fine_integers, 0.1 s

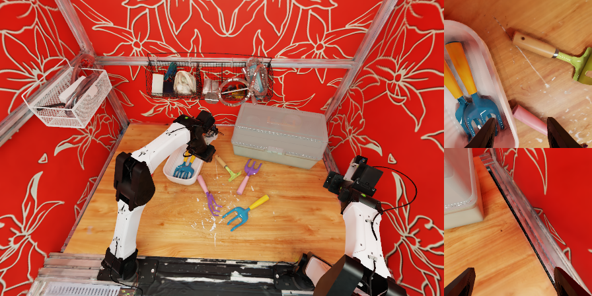R 288 -466 161, 67 -34 -66, -46 -89 0, 80. L 417 66 123, 20 -12 -97, -50 -86 0, 52. Camera -98 -34 794, 65 3 -76, 4 -100 -1
28829,-46584,16104,26214,-6330,11869,7972,41734,6618,12276,29551,-8002,3471,5212

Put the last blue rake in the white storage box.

28838,-46588,16113,26202,-6326,11888,8060,39121,3280,12281,28863,-9459,3627,5156
